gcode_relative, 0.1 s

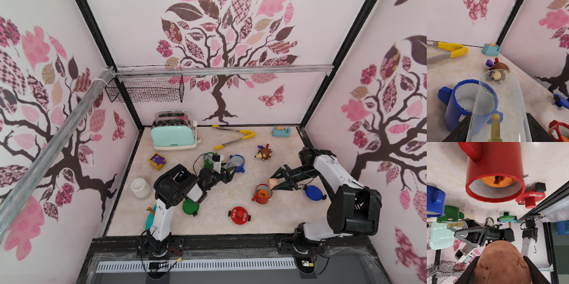R 217 -207 159, -3 78 -63, -100 -1 3, 47. L 344 -28 103, 60 -79 -6, -70 -57 44, 53. Camera -139 68 879, 65 0 -76, -2 -100 -1

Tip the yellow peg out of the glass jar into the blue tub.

T1 G91 G1 X0.0 Y0.0 Z0.0 A0.0 B0.0 C0.0 S1.2
T2 G91 G1 X0.0 Y0.2 Z-0.8 A0.2 B-0.1 C0.2 S12.2
